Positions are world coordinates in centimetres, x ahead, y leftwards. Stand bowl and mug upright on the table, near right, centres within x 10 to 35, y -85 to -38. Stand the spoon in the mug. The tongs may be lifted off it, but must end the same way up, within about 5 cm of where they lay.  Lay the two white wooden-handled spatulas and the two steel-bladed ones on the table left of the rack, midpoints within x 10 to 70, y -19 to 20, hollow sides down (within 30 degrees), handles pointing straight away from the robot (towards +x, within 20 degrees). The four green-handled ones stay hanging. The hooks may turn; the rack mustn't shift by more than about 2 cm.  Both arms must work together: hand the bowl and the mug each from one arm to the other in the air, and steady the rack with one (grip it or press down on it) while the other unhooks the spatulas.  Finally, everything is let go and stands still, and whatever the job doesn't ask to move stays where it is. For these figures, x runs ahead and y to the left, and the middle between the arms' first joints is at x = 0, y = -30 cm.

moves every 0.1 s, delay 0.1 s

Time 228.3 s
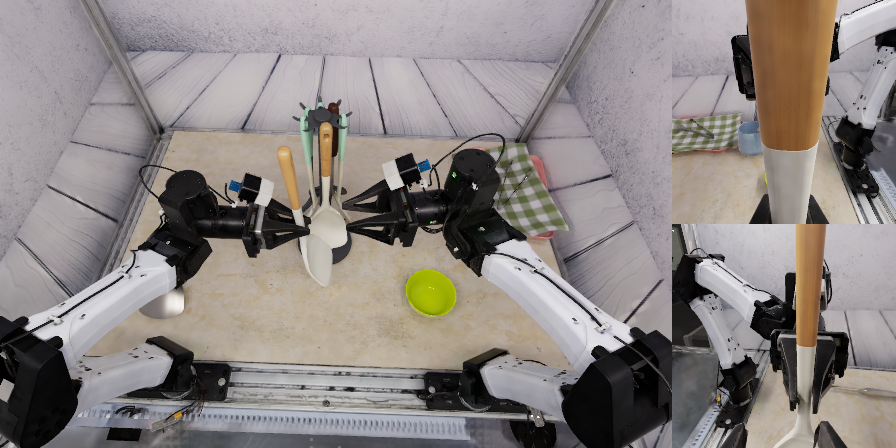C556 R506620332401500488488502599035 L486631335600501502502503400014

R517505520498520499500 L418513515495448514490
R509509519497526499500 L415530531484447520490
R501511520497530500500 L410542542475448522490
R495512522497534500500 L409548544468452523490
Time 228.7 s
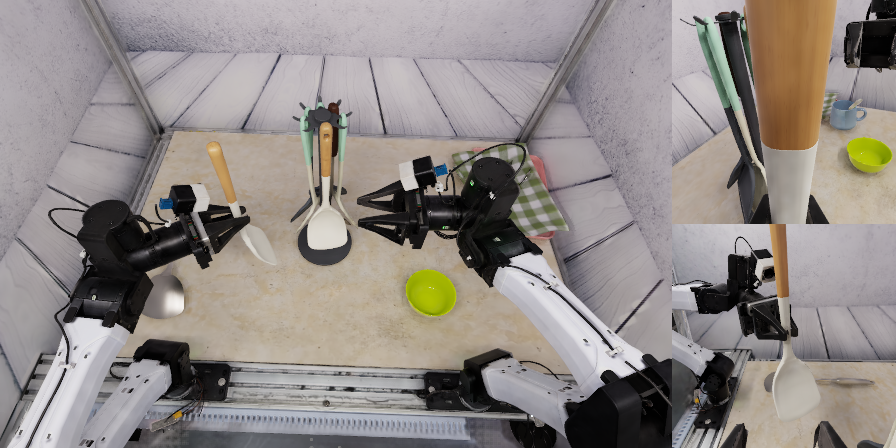C556 R510621335400500505505500600035 L459630342582510556555508417014

R492512525497535501500 L410550540464457523490
R494512529497537501500 L416549537461464522490
R496512533497538501500 L418544535461468521490
R497514534498538500500 L421541535460471519490
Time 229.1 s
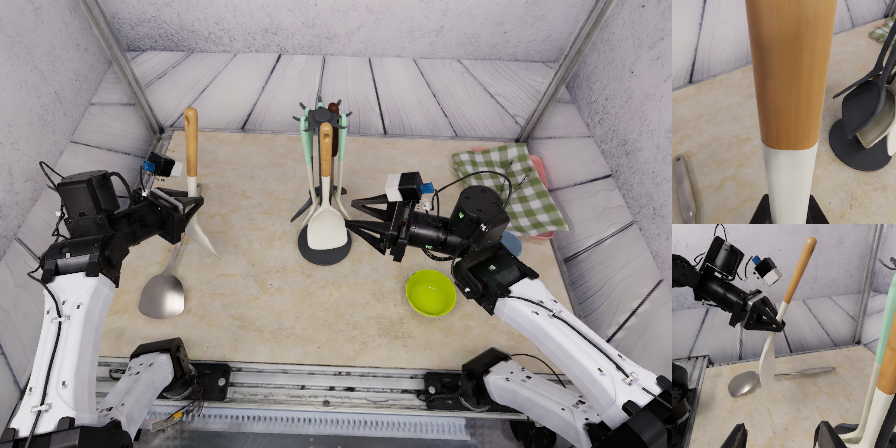C556 R506625337405501531531501595035 L431644360544549575587499450014

R498514534498538500500 L423539534459473518490
R500515533499539500500 L425539532458476515490
R502515532499539500500 L427540530456477513490
R504511530500539501500 L430547525453480510490
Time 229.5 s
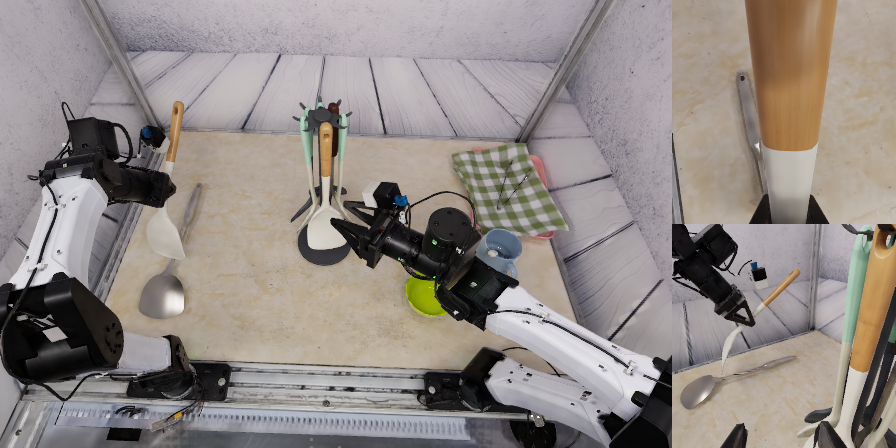C556 R501631342418505557557501582035 L408658378514583554597500475014

R507506528501540502500 L436553520451482507490
R508500525502540504500 L447562510453486503490
R509496522503541505500 L457568500455488500490
R507493519504541506500 L473566487463492498490
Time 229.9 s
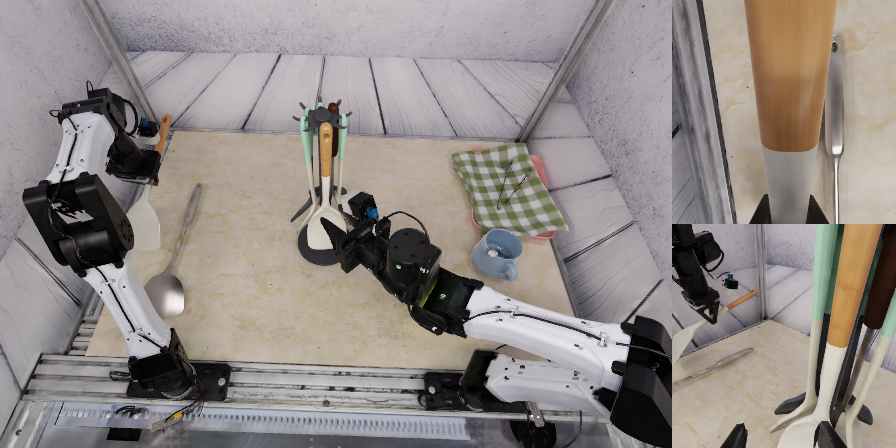C556 R498638346439508579579497561035 L387678396499599517600503492014

R505489516504540507500 L484561481470494497490
R505488514504536508500 L496545474478497497490
R505489512504532508500 L500533477485498498490
R508490510504526507500 L502518481491499498490
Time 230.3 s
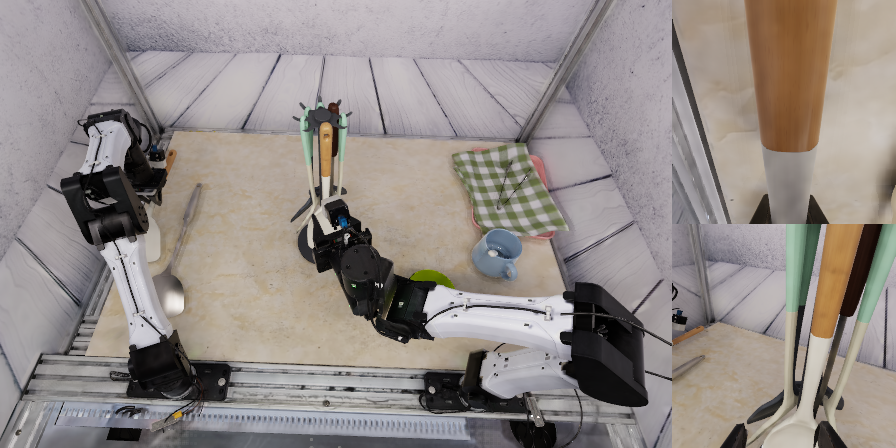C556 R495640349466506594594494534035 L381700397499600492600501497014

R509491508503520506500 L502514484493499498490
R509490506502514505500 L505504490496500498490
R507490504502509505500 L507496494498501498490
R504491503502505504500 L507495493497500498520
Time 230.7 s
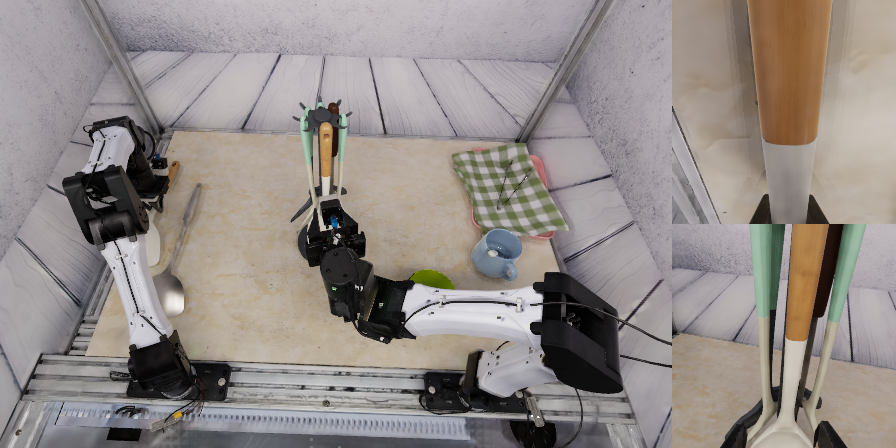C556 R497640351482503598598494518035 L381704395498599488600502496014

R501494502501504504500 L506495493497500498520
R500495501501503503500 L504495492497500498517
R500496502501503502500 L505495490497500497500
R499496501 L505495490496500497500
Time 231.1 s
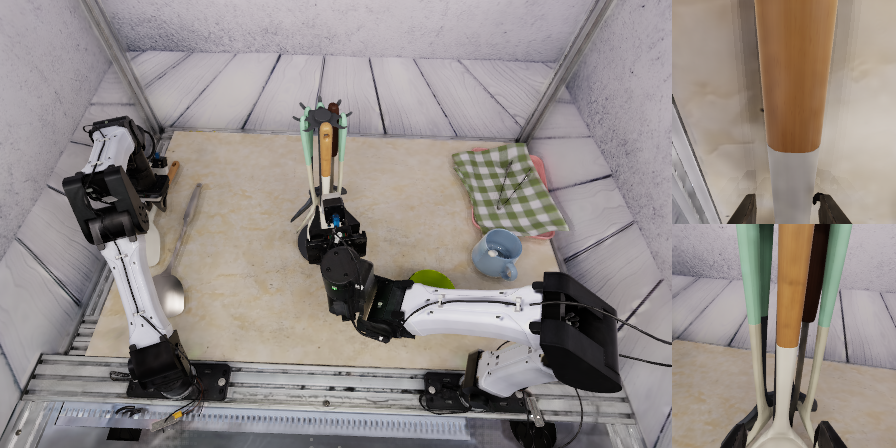C556 R497639351485502599599496515035 L381704396497599490600502496033

R499496501 L506495489496500497500
R500497500 L505487489496500496500
L503480490497500496500
L512454495504504494500
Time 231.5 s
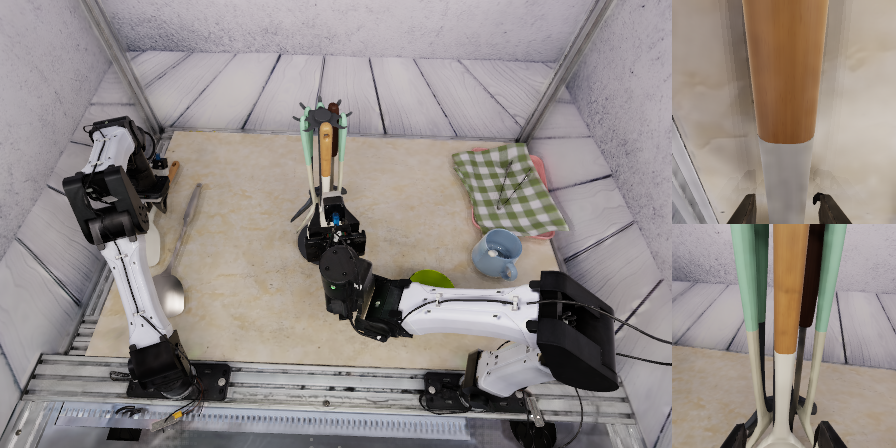C556 R497637352487501599599498513035 L382703394499599487600501496033

L523433499510508492500
L543417495514512489500
L556406492518515488500
L571407489521517487500
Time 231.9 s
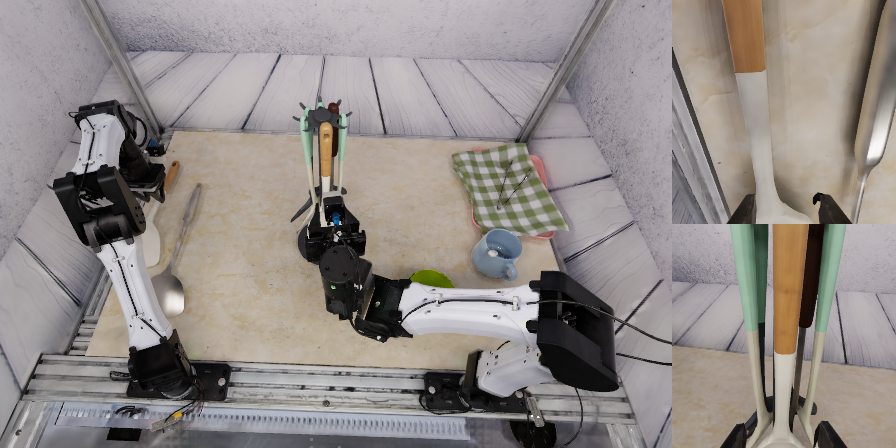C556 R497637352487501599599498513035 L387687394505600496599495491033

L579417486520518485500
L580427485520518485493
L578432487521518485493
L578433485522517484488
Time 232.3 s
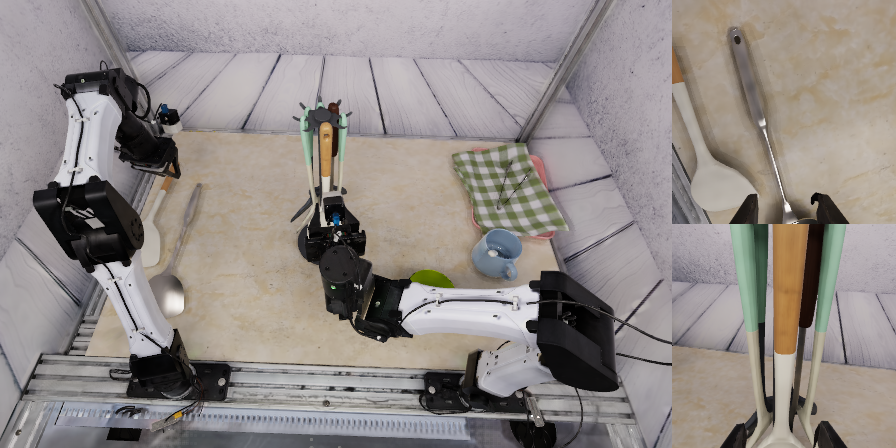C556 R497637352487501599599498513035 L410659389518597516595487471028

L578430485524517484492
L577427485526517484489
L577426485527517484492
L577424485528517483491
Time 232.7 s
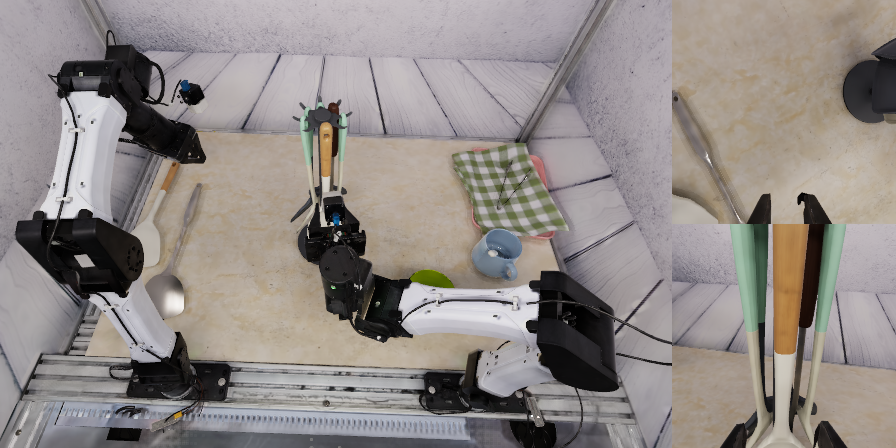C556 R497637352487501599599498513035 L434638381535588532586484451014

L576423485529518482495
L576421486531519481493
L577417486533520480500
L576419486532521480500
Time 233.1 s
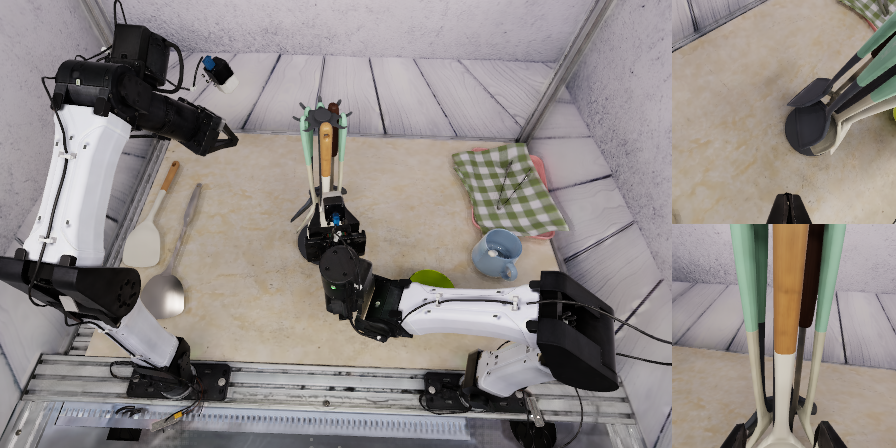C556 R497637352487501599599498513035 L457618373556572542571486431000

L575421487532521481500
L558440496525516485500
L543457503520511488500
L523471507514505492500
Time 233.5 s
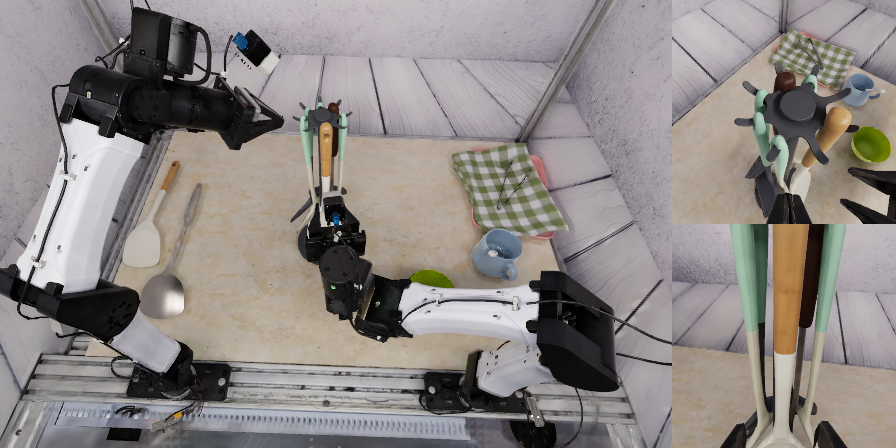C556 R497637352487501599599498513035 L479601367574552542553494415000

L511479509510502494500
L506485507507501496500
L505488506505501497500
L505489505505501497500
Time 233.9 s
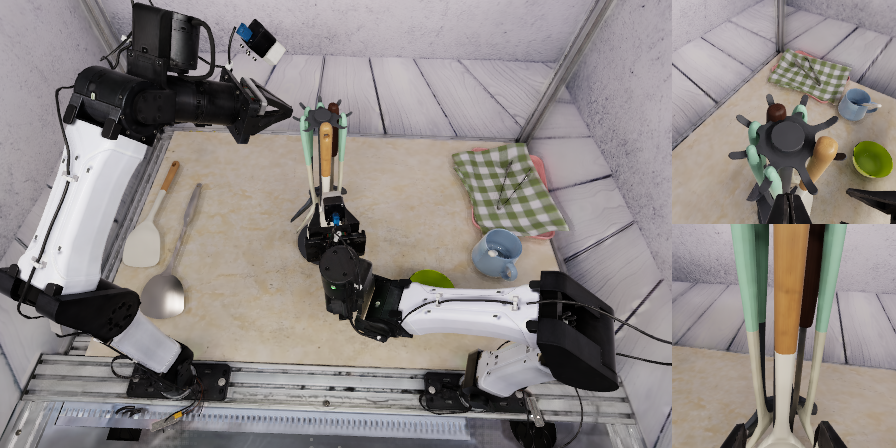C556 R497637352487501599599498513035 L482598368577546544551497414000

L505489505505501497500
L504490505504501497500
L504493504503501498500
L503496502
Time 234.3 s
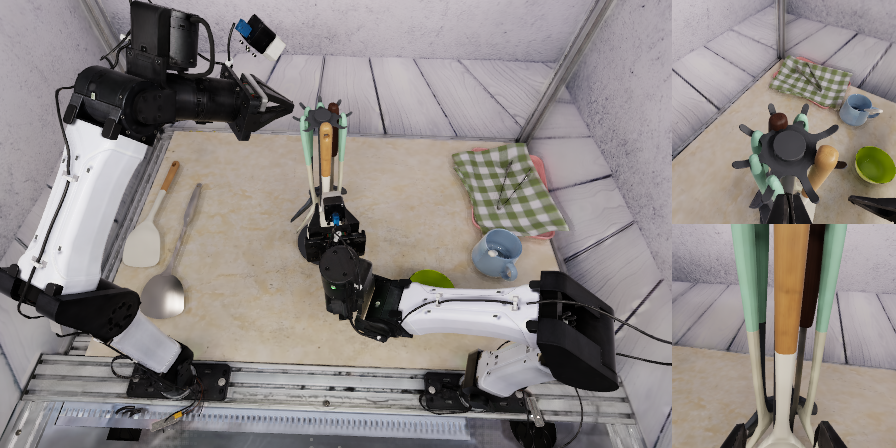C556 R497637352487501599599498513035 L483596369578544545551498414000

L501498501
hold
hold
hold
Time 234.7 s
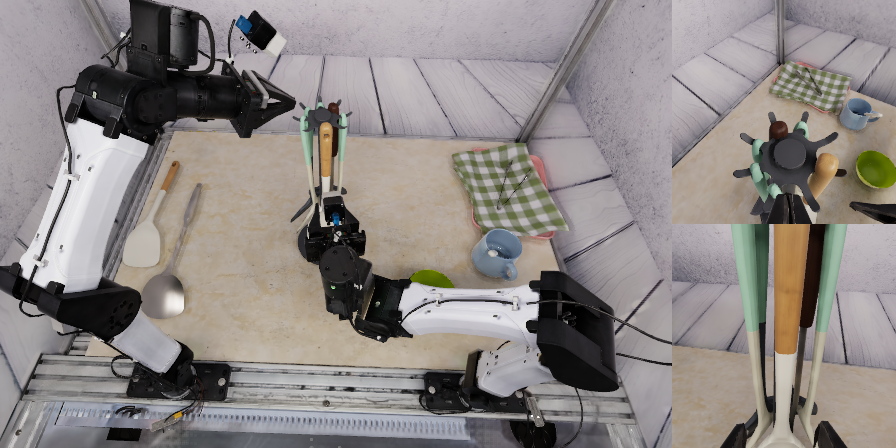C556 R497637352487501599599498513035 L483595369579542545550499414000

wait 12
R497500506500499501500 L504503502
R494499512500498501500 L507504505
R493499523500498503500 L512505508
R492499532501499504500 L515505511500498501500
R492496538501500505500 L518504515
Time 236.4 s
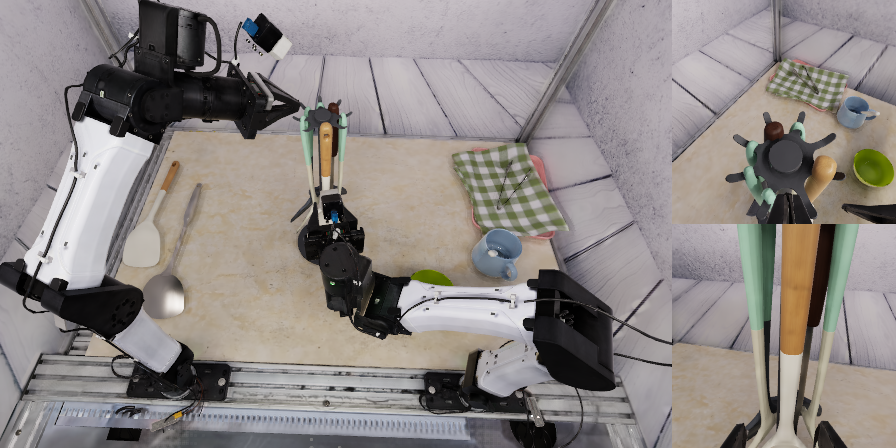C556 R496639354485502599599497515035 L486596369579544543549498413000

R492493537502500506500 L520502517502497501500
R493490531502500506500 L519503517502497501500
R494490526503500506500 L519504517502498501500
R495491519502500505500 L515511515500498502500
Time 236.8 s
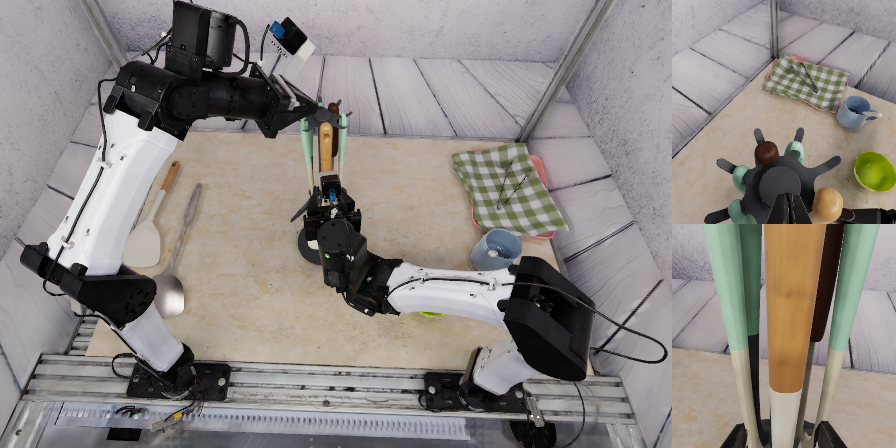C556 R496640365486502599599498514035 L493599372578546542548498413000

R496491515502500505500 L513516514500498502500
R497492508502500504490 L507515509500498502500
R497493503501500503490 L504513506502498502500
R498495503501500503489 L501511503502498502500
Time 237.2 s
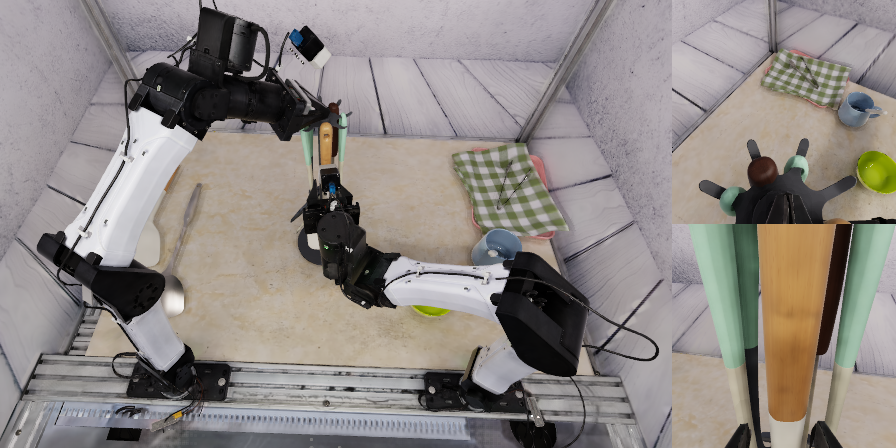C556 R495639367486501599599499514028 L497603375578548541548498412000

R499495503501501503494 L499514500500498503500
R500495504501501503477 L498515499499498504500
R499495504501501503480 L498517499498498504500
R500495505501501503484 L498518499497498504500
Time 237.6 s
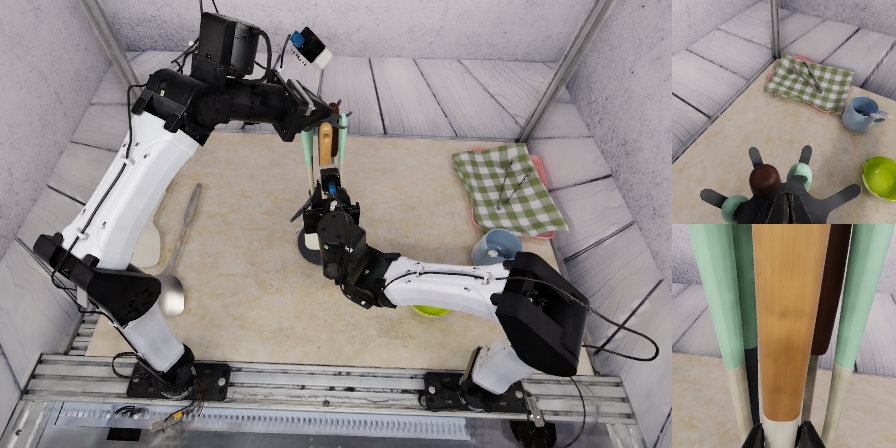C556 R495639367486501599599499514017 L498603375578546543548500412000

R500495505501501503484 L498519499497498504500
R500491504501501503484 L498521499496498504500
R500488504502501503490 L498523499496498505500
R500483498502501503490 L498523499495498505500
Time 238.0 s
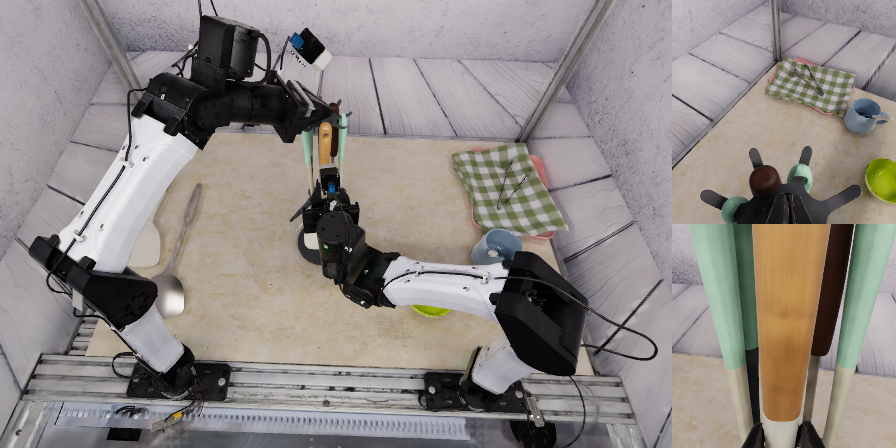C556 R495639368486501599599500514017 L498603375578544544548501413000

R501479491502501503490 L498524499494498505500
R504483486 L498526499494498505500
R509485483501502502490 L498528499494498505500
R512486476501503502490 L498526499494498505500
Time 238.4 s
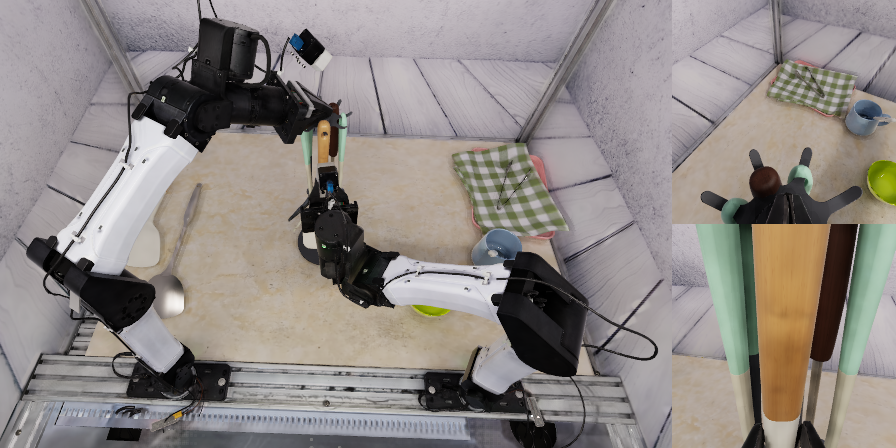C556 R494637366486501599599500514017 L498603375579543545548502413000

R514490471500503501490 L498524499493498506500
R509491461500498502490 L498523500492498506500
R505492454500493502490 L498522499492499506500
R499494451499480500490 L499524501491499506500
